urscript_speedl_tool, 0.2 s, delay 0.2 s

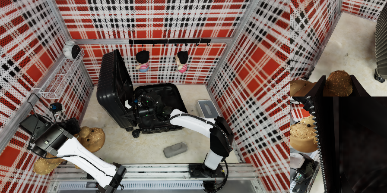R -121 571 340, -98 17 -13, -13 0 99, 7. L -353 531 273, -22 69 68, 93 -5 35, 39. Camera 878, -1 77 64, 100 1 0

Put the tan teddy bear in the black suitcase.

speedl(in_tool([-0.011, 0.000, 0.107, 0.00, -0.14, -0.03]), a=5) # right
rq_move(255) # right
speedl(in_tool([-0.003, 0.002, 0.002, -0.02, 0.00, -0.02]), a=5) # left
rq_move(255) # left
